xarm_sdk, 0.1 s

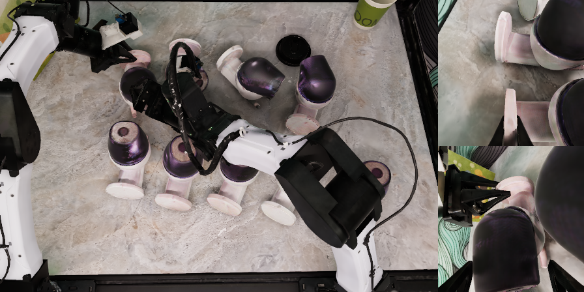R 404 105 86, 59 63 -51, 3 -64 -76, 86. L 525 159 64, 18 -68 -71, -98 -19 -7, 12. Camera -1 -21 828, 37 -3 -93, -1 -100 2
right.set_servo_cartesian([404.2, 104.9, 85.9, -123.5, -23.6, -28.3])
right.set_gripper_position(775)
left.set_servo_cartesian([524.6, 158.8, 63.6, -174.6, -44.5, -82.8])
left.set_gripper_position(109)

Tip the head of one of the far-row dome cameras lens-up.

right.set_servo_cartesian([406.0, 108.6, 91.0, -122.7, -24.5, -28.9])
right.set_gripper_position(779)
left.set_servo_cartesian([524.6, 158.9, 63.6, -174.8, -44.5, -82.6])
left.set_gripper_position(0)
